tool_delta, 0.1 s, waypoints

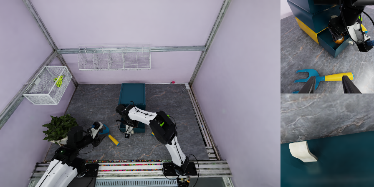R -68 860 408, 5 98 18, -97 1 23, 53. L -243 760 306, 60 51 61, 71 0 -70, 45. Camera 899, -1 77 64, 100 1 0

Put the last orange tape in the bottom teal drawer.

R499499498500500501459 L501501500499501499501
